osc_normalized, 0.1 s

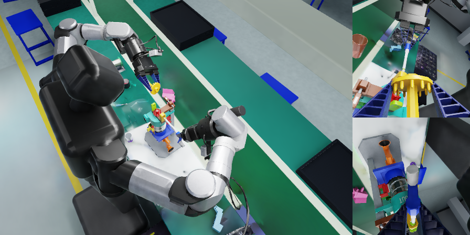R 297 -155 348, -34 48 -80, -93 -7 35, 19. L 306 54 446, -4 -94 -34, -83 -17 54, 56. Camera 26 -536 1228, 29 45 -84, 83 -55 0

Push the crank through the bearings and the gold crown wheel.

[0.000, 0.000, 0.000, 0.000, 0.000, 0.000, 0.94, -0.037, -0.045, -0.020, 0.042, -0.075, -0.053, 0.21]
